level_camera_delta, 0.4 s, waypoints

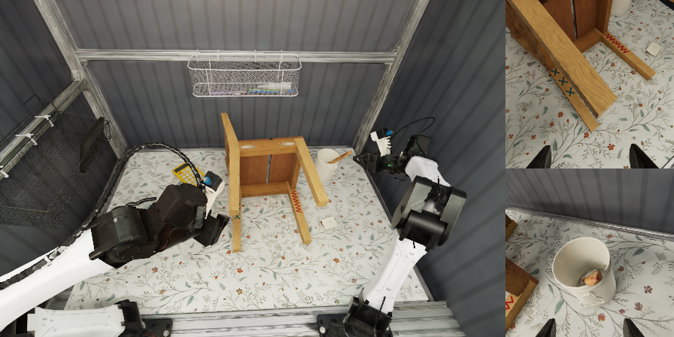R 418 620 646, -56 44 70, 82 24 51, 49. L -84 513 323, 41 64 64, 84 0 -54, 58. Camera 805, 1 73 68, 100 -2 0

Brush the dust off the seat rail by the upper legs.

R472526541500499501499 L500500500500500500499
